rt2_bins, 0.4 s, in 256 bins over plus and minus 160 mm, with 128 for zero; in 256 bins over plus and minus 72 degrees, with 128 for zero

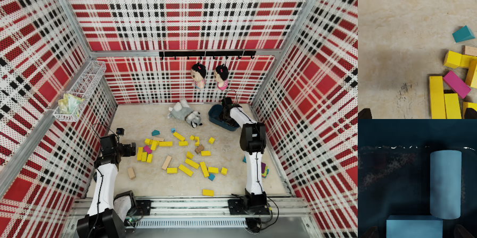R 545 -302 35, 34 -24 -91, -58 -82 0, 71. L 285 352 148, 70 -1 -72, 0 -100 1, 89. Camera -119 52 888, 63 0 -78, 0 -100 -1

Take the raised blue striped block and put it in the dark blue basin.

0 120 134 176 129 131 134 54 128 128 128 128 128 128 0
